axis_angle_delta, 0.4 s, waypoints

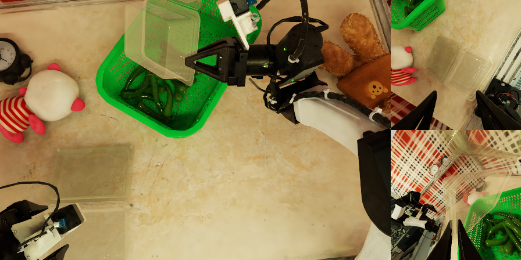R 433 -22 219, 8 100 5, 72 -2 -69, 12. L 168 248 185, 29 -25 -92, -90 -40 -18, 72. Camera 152 4 749, 27 -3 -96, -12 -99 0

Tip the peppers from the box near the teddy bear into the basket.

right position: -0.2 0.0 0.2; rotation: -0.01 -1.00 0.00 0.6; gripper: 0.8
left position: 0.0 0.0 0.0; rotation: -0.56 0.80 -0.20 0.2; gripper: 7.2
